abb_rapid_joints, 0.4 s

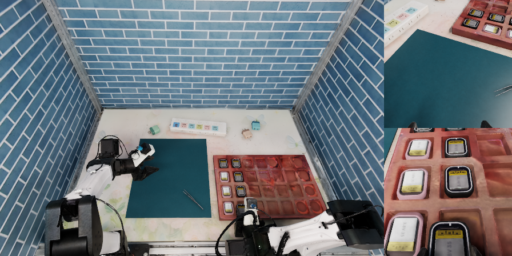R joints 92 75 22 -37 56 92, 134 -153 47, 82 3 -56, 1 -100 -3, 36. L joints 7 79 44 -25 55 56, 303 205 138, 37 -78 -50, -90 -43 0, 55. Camera -121 65 881, 64 -2 -77, -1 -100 2
T_ROB_R: MoveAbsJ [92.1,75.0,22.2,-36.7,55.9,92.3], vmax, fine, tool0;
T_ROB_R: g_MoveTo 35.8;
T_ROB_L: MoveAbsJ [7.3,79.1,43.6,-24.9,55.2,55.8], vmax, fine, tool0;
T_ROB_L: g_MoveTo 55.3;

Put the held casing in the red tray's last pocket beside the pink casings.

T_ROB_R: MoveAbsJ [91.7,74.8,21.1,-37.8,59.4,92.7], vmax, fine, tool0;
T_ROB_R: g_MoveTo 29.2;
T_ROB_L: g_MoveTo 55.7;
